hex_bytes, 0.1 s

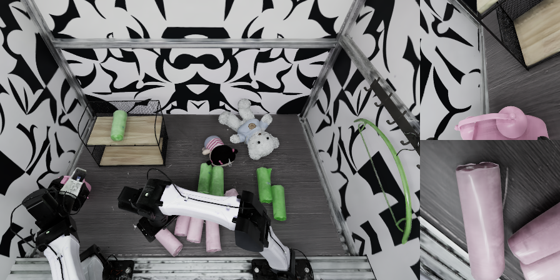R -151 772 243, -7 100 3, 70 2 71, 69. L -475 732 377, -24 38 89, 78 62 -6, 65. Camera 899, 1 79 62, 100 -2 0

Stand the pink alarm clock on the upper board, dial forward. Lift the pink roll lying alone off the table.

8077F68067F88057F73087D18007FC7F17FA7FE3CE
